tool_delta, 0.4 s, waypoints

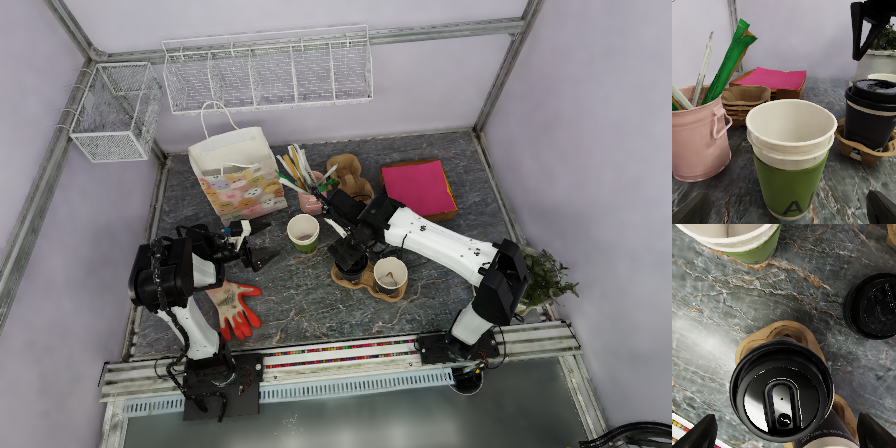R 20 809 385, -17 96 21, 74 -1 67, 83. L -203 864 445, 94 4 34, 34 -1 -94, 92. Camera 979, -2 87 49, 100 2 0

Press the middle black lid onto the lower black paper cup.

R545583513504510487501 L500500500500499499501
